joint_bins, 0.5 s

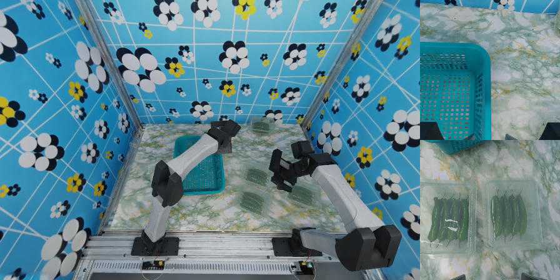R joints 5 71 64 -65 -21 -60, 237 -256 153, 25 39 -89, 92 -37 9, 73. L joints -42 120 117 -57 -22 -39, 390 8 163, 59 -2 -80, 4 -100 6, 40. Camera -123 60 875, 64 1 -77, 0 -100 -1

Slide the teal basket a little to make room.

129 128 128 127 129 128 255 128 127 126 129 127 127 139
